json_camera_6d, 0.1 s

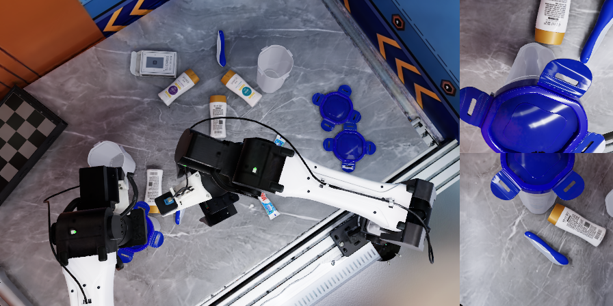R -71 84 797, -48 38 79, -47 -87 13, 92. L -204 155 819, 1 18 98, 99 -12 1, 0. Camera 1023, 0 -14 -99
{"right": {"position": [-0.071, 0.084, 0.797], "rotation": [-0.739, 0.306, -0.601, -0.469, -0.873, 0.132], "gripper": 0.092}, "left": {"position": [-0.204, 0.155, 0.819], "rotation": [-0.124, -0.976, 0.179, 0.992, -0.124, 0.013], "gripper": 0.000}}

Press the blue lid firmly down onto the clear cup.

{"right": {"position": [-0.071, 0.084, 0.797], "rotation": [-0.739, 0.306, -0.600, -0.469, -0.873, 0.133], "gripper": 0.093}, "left": {"position": [-0.205, 0.156, 0.821], "rotation": [-0.124, -0.976, 0.179, 0.992, -0.123, 0.016], "gripper": 0.000}}
